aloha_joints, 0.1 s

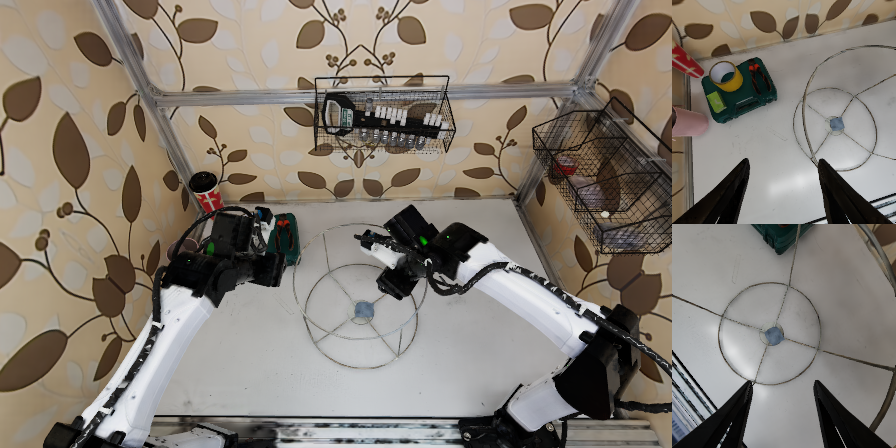R joints 35 88 82 -58 -2 -14, 298 -91 212, 35 28 -89, 75 -66 8, 61. L joints -22 76 80 -55 -1 0, 327 178 276, 59 -23 -77, -36 -93 0, 65. Camera -107 42 879, 66 -3 -75, -9 -100 -4
[-0.377, 1.324, 1.394, -0.966, -0.010, -0.008, 0.70, 0.603, 1.531, 1.436, -1.006, -0.032, -0.245, 0.66]

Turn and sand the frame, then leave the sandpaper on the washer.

[-0.377, 1.324, 1.394, -0.966, -0.010, -0.008, 0.71, 0.568, 1.412, 1.450, -1.081, 0.032, -0.115, 0.67]
